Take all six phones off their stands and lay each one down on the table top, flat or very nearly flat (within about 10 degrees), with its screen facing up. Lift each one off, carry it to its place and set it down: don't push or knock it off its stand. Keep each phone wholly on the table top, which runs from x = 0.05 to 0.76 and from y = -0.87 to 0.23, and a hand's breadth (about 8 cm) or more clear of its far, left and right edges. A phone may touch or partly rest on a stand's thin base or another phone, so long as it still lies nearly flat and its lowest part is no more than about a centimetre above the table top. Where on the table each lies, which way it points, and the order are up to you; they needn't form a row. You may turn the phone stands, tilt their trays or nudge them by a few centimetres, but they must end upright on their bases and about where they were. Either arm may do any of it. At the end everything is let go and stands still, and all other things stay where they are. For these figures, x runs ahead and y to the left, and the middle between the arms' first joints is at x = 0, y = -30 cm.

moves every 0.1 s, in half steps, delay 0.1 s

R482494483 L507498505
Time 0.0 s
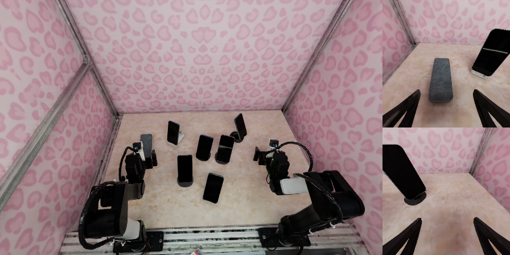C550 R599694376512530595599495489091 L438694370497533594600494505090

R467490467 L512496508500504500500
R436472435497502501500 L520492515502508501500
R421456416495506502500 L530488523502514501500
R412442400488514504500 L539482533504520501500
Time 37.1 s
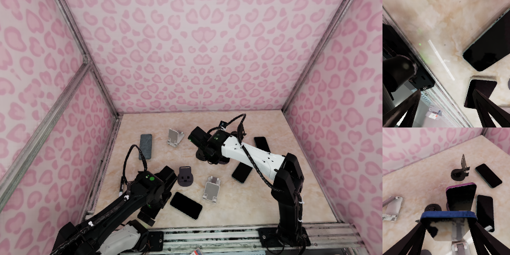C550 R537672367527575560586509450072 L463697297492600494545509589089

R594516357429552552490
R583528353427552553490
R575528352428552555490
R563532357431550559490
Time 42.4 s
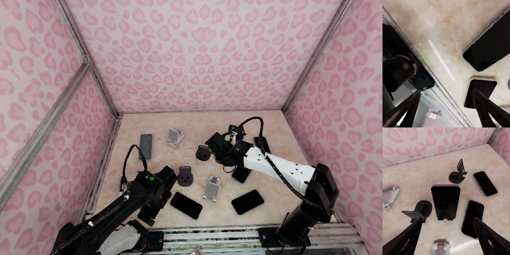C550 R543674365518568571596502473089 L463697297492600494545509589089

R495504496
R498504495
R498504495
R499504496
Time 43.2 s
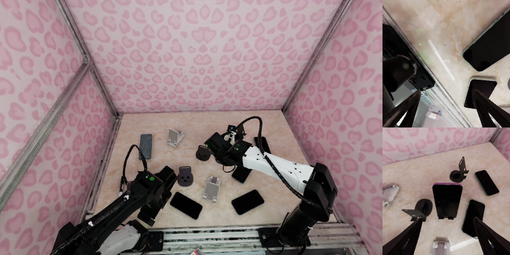C550 R543674365517570570597501475089 L463697297492600494545509589089

hold
R497516514497500503500
R495532526492500504500
R498548544490502503500
R503556558491504501500
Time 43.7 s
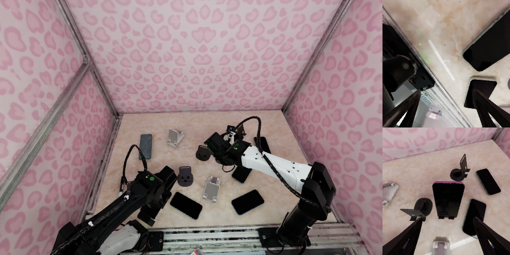C550 R542679367518572567597500474089 L463697297492600494545509589089

R505550553
R506542542499500502500
R506530532
R508532526500498500500
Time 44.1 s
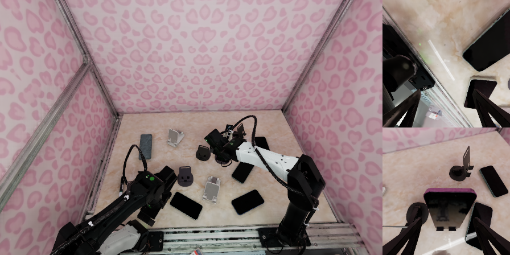C550 R544685373519574565596500473089 L463697297492600494545509589089

R509532516499498497494
R507528509499500497494
R506520502
R506514502
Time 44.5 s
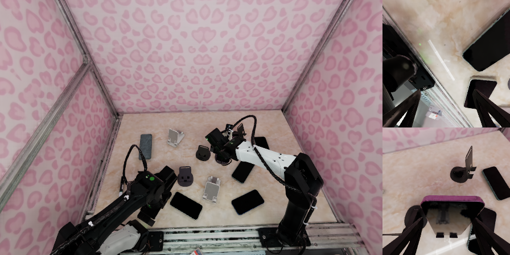C550 R544687375519574565596499473084 L463697297492600494545509589089

R506514502
R506514500
R506512500498500499476
R506508502498500499476
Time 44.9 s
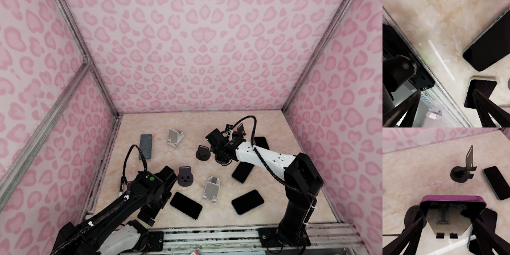C550 R545688375519574564596499473074 L463697297492600494545509589089

R501504503500500500487
R502504501500500500489
R502504501500500500490
R502504501500500500489
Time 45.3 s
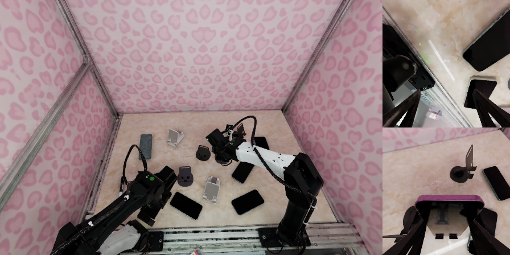C550 R545688376519574565596499473072 L463697297492600494545509589089

R506494500497500497490
R510482501493500495490
R508462513499502496490
R507440523505504498490
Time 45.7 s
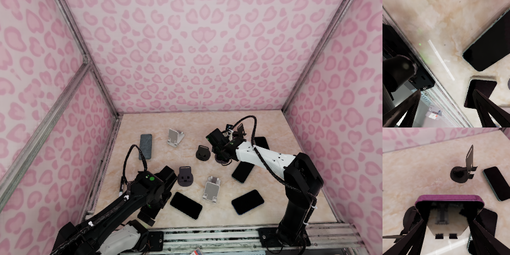C550 R545688376519575563596498473072 L463697297492600494545509589089

R503442522509502499490
R499448516511502500490
R499460510509500499490
R499462508509500499490
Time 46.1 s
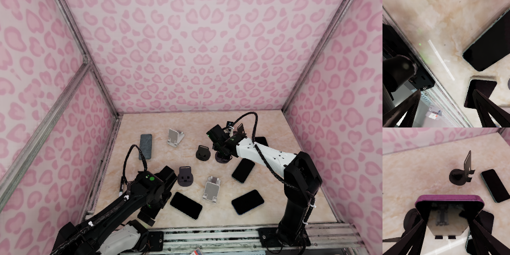C550 R546686378520575563596497473072 L463697297492600494545509589089

R499462508508500501490
R497460508510502501490
R499462508510502501490
R499468508508502501490
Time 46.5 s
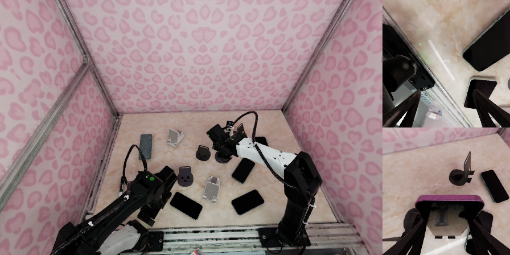C550 R546684378520574564596497473072 L463697297492600494545509589089

R501476503506502500490
R500482500
R501488498
R500490500
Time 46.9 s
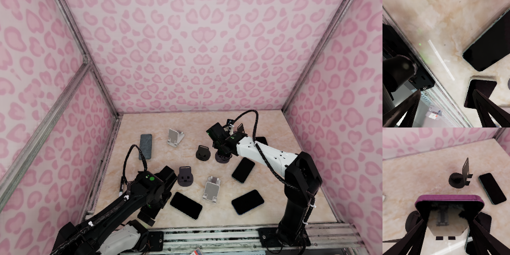C550 R546683379521573565596497472072 L463697297492600494545509589089

R500490500
R500492500
R500494500
hold
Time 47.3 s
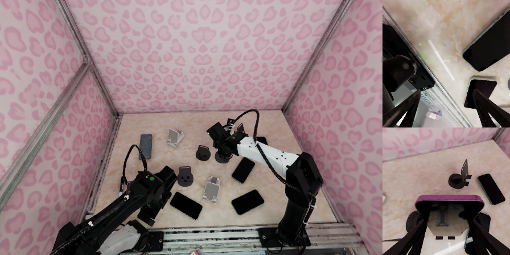C550 R546681379521572566596498472072 L463697297492600494545509589089

hold
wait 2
R519506475493502502490
R541512449484506503490
R572520421471512511490
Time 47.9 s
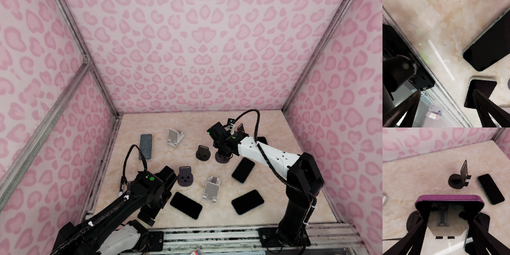C550 R548680377521573566596498471072 L463697297492600494545509589089

R591534402457518519490
R609554400444526527490
R611568399436530533490
R604580403429528535490
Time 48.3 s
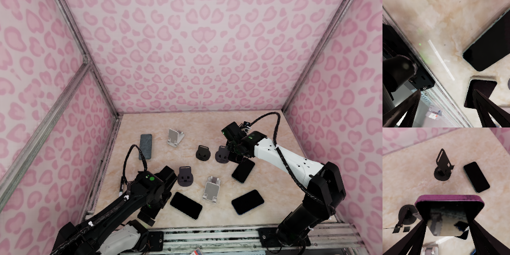C550 R565680367520584550591503458072 L463697297492600494545509589089

R594586401424526537490
R586588405424526541490
R582590406424526543490
R580592411425524544490
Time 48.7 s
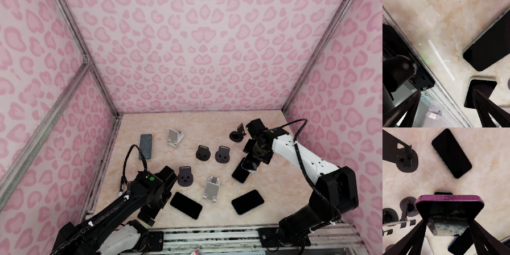C550 R585688358511597520579503439072 L463697297492600494545509589089

R576598414427522547490
R569612429436518543490
R565616440448514541490
R539606448464506532490
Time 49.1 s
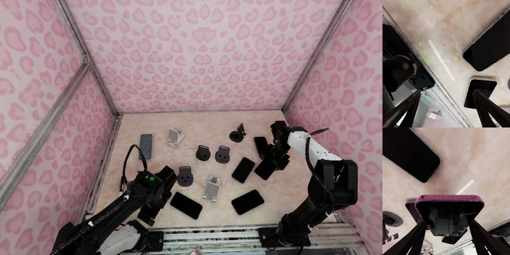C550 R603700352497600495567498426072 L463697297492600494545509589089

R519596458477500524490
R495576465483496518490
R480562472486494516490
R476556472486496516490
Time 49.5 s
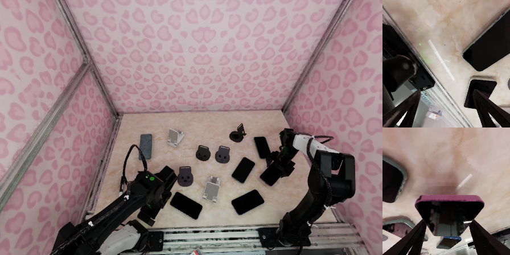C550 R608709350494599490566497425072 L463697297492600494545509589089

R476554466484498516490
R475548464482498515490
R475540464482498515490
R476534464482498515490
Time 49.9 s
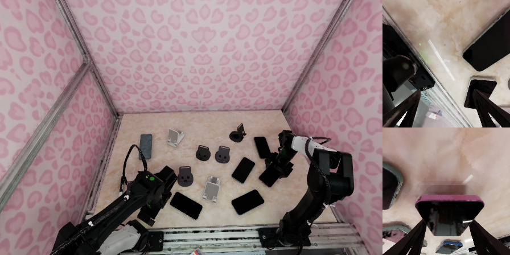C550 R608712350493599491566498425072 L463697297492600494545509589089

R476532464482498515490
R476532464482500515490
R476532464482500515490
R480528466483500511490
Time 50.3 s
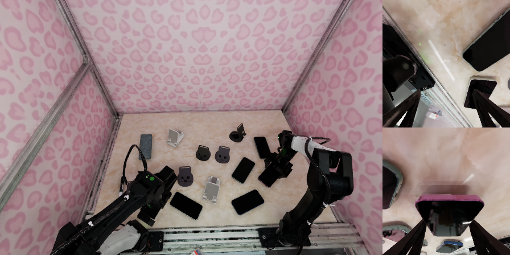C550 R606713349490599489566499425072 L463697297492600494545509589089

R488520473487500506490
R495512479490498503490
R495512479490498503490
R498506487495500502508
R499498496498500499500
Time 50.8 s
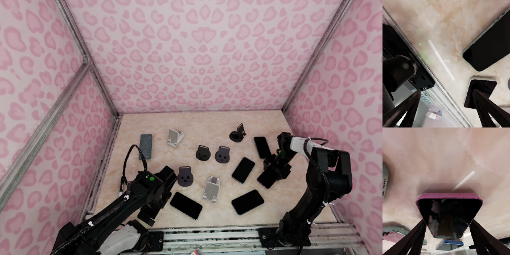C550 R606714348488599488567498425072 L463697297492600494545509589089

R499498496498500499514
R500496494498500499514
R499480496498500499514
R499464496498500499506
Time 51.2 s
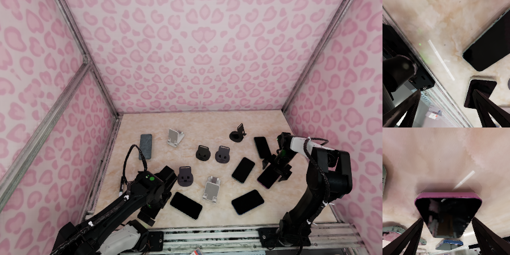C550 R606714348488598487567498425087 L463697297492600494545509589089

R494434492497500501500
R492404493497500501500
R497394497
R500396494501500503500
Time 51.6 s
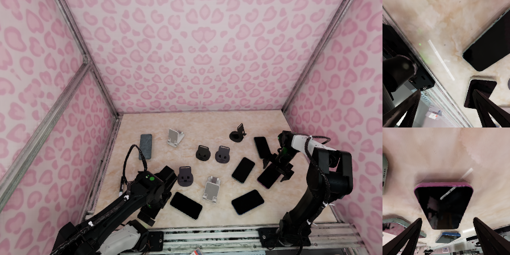C550 R606707347488598484566496425089 L463697297492600494545509589089

R498426489
R496452488
R497468490
R499470497
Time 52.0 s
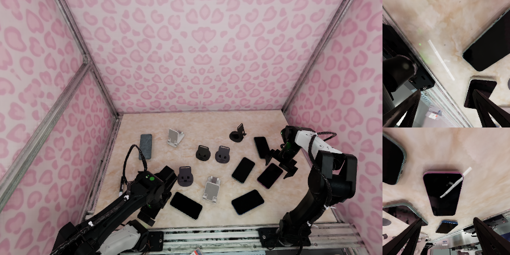C550 R605701345487597481567495426089 L463697297492600494545509589089

R499472502
R501472504507500498500
R500474506507500498500
R500482506
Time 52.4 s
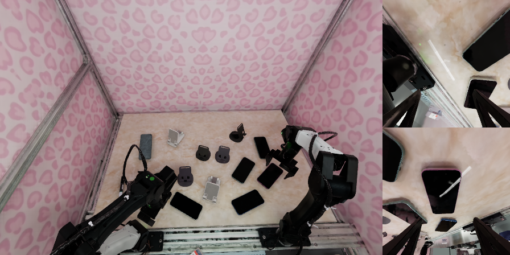C550 R605699345488598483567495426089 L463697297492600494545509589089

R499492502
hold
hold
hold
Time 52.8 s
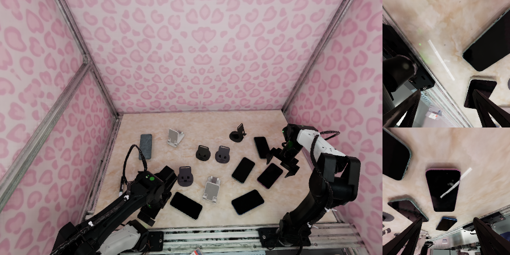C550 R605697346488598484567496426089 L463697297492600494545509589089

hold
hold
hold
hold
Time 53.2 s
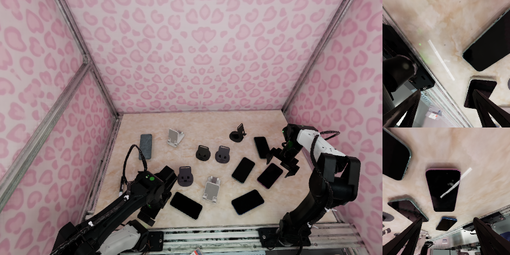C550 R605697346488598484567496426089 L463697297492600494545509589089

hold
hold
hold
hold
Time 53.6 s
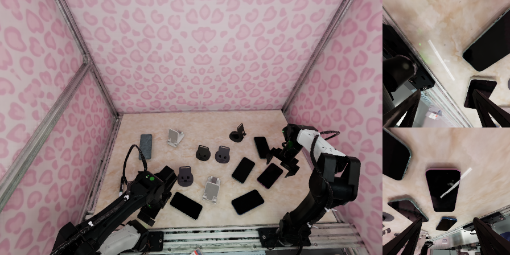C550 R605697346488598484567496426089 L463697297492600494545509589089

hold
hold
hold
hold
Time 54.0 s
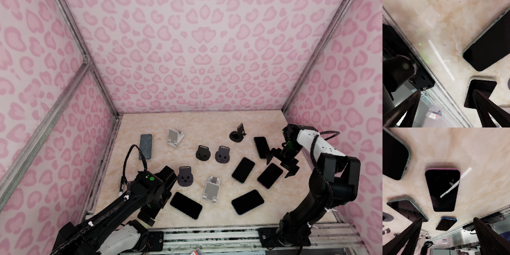C550 R605697346488598484567496426089 L463697297492600494545509589089

done
